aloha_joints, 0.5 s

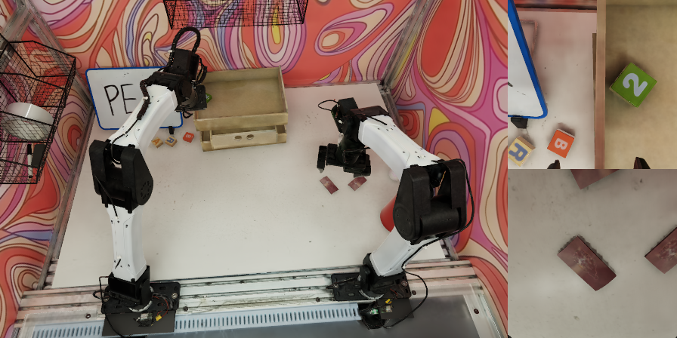R joints 9 96 73 -65 0 22, 302 -256 101, 4 1 -100, -23 -97 -2, 91. L joints -18 125 119 -50 -11 -16, 536 166 168, 56 2 -83, 4 -100 0, 42. Camera -136 -4 870, 51 -1 -86, -5 -100 -2
[-0.312, 2.184, 2.077, -0.881, -0.194, -0.285, 0.43, 0.164, 1.673, 1.280, -1.140, -0.003, 0.380, 0.93]

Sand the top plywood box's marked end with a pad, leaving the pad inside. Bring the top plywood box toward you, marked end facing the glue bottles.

[-0.311, 2.192, 2.078, -0.881, -0.191, -0.282, 0.42, 0.144, 1.809, 1.327, -1.150, -0.065, 0.802, 0.88]
